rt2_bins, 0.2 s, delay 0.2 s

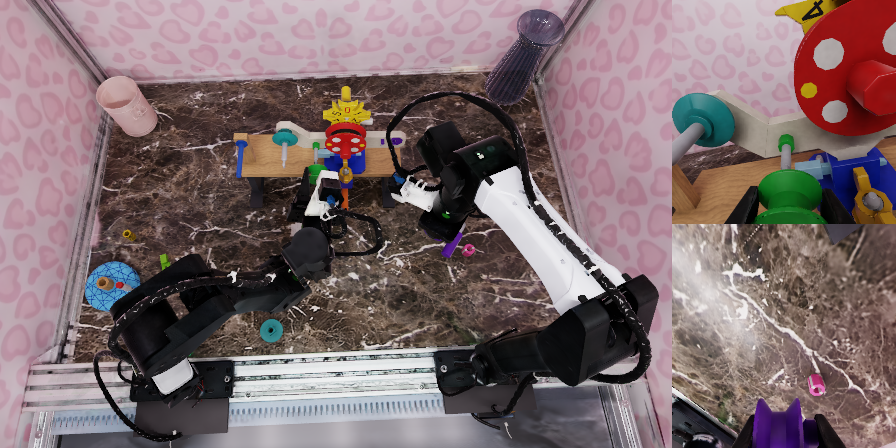R 258 -208 153, -1 0 -100, 81 -58 0, 35. L 360 19 186, 100 -4 1, -4 -96 -26, 38. Camera 5 -2 879, 34 -1 -94, -4 -100 0

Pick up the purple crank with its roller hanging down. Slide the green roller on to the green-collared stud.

0 128 128 128 128 128 128 197 131 129 129 128 128 128 185
